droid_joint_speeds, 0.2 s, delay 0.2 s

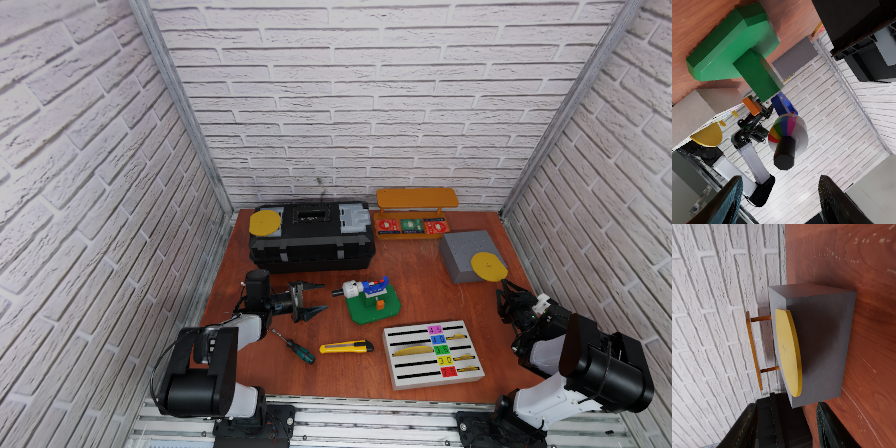R joints -32 94 14 63 -38 83, 345 -399 102, 97 12 -23, -23 2 -97, 41. L joints 1 84 26 26 71 -110, 284 147 141, 29 -94 -18, 78 13 61, 54. Camera -91 82 894, 65 3 -76, 3 -100 -2

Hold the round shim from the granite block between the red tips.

[0.00, 0.01, -0.01, 0.03, 0.02, 0.03, 0.55, 0.00, 0.00, 0.00, 0.00, 0.00, 0.00, 0.39]
